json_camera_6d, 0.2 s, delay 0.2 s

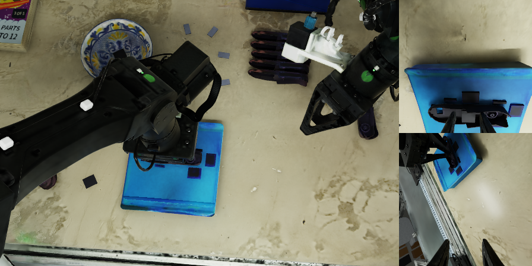R 163 -18 757, -53 56 64, 53 -36 76, 39. L -47 28 848, 10 31 94, 99 10 -13, 26. Camera 860, -4 -31 -95
{"right": {"position": [0.163, -0.018, 0.757], "rotation": [-0.659, -0.745, 0.107, 0.534, -0.363, 0.763], "gripper": 0.039}, "left": {"position": [-0.047, 0.028, 0.848], "rotation": [0.135, -0.944, 0.300, 0.986, 0.099, -0.134], "gripper": 0.026}}

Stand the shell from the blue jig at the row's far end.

{"right": {"position": [0.163, -0.018, 0.757], "rotation": [-0.658, -0.745, 0.107, 0.534, -0.363, 0.764], "gripper": 0.038}, "left": {"position": [-0.047, 0.014, 0.814], "rotation": [0.268, -0.930, 0.252, 0.956, 0.224, -0.191], "gripper": 0.040}}
